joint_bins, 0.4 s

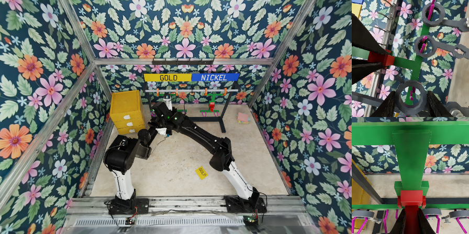R joints 53 138 142 -41 46 29, 472 105 251, 90 0 -43, 0 -100 -1, 16. L joints -15 109 37 82 13 78, 447 146 190, 87 -47 15, 6 -21 -98, 40. Camera -117 68 886, 63 -1 -77, -1 -100 0

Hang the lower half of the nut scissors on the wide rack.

128 128 129 127 128 128 7 128 132 135 124 128 128 80
